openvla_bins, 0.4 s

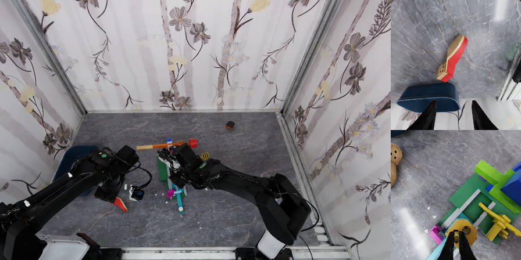R -87 175 859, -52 21 83, 55 -65 52, 5. L -313 231 790, -30 54 79, -20 77 -61, 42. Camera 903, 0 -64 -77

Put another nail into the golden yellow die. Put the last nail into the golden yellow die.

128 128 128 128 128 128 0 126 135 141 126 131 144 121
